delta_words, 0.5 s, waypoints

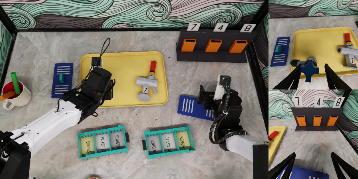R 314 806 388, 7 41 91, 100 -3 -6, 94. L -124 780 397, 3 72 70, 100 -1 -3, 62. Camera 901, 0 90 43, 100 0 0

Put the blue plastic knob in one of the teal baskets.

R right 0 L left 4 down 4 tipleft 1
